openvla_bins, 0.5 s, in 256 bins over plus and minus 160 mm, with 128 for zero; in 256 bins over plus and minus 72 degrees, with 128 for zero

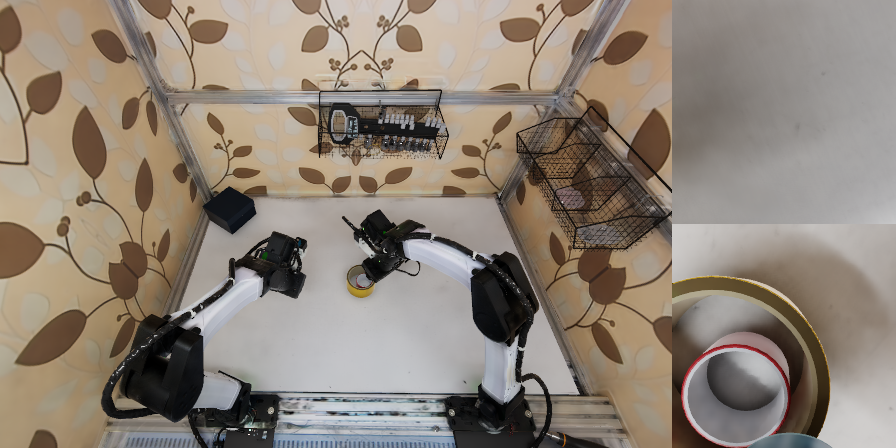R 116 140 924, -15 45 88, 79 -48 38, 44. L -118 164 879, 18 27 95, 91 32 -26, 22. Camera 888, -1 -64 -77

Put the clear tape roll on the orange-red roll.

126 129 128 128 127 128 0 128 128 128 128 128 128 57
